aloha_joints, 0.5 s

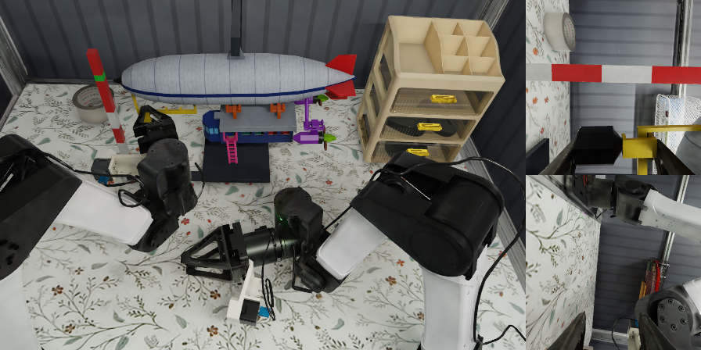R joints 46 113 33 71 -55 -104, 170 75 106, -20 98 -8, -12 5 99, 45. L joints -38 106 42 64 -60 -91, 416 163 174, 93 37 -1, 0 2 100, 66. Camera -122 2 696, 63 -6 -78, -4 -100 5
[-0.669, 1.858, 0.739, 1.120, -1.047, -1.586, 0.76, 0.801, 1.968, 0.577, 1.247, -0.957, -1.806, 0.52]

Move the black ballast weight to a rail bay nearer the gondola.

[-0.622, 1.824, 0.688, 1.250, -0.991, -1.387, 0.64, 0.801, 1.968, 0.577, 1.247, -0.957, -1.806, 0.51]
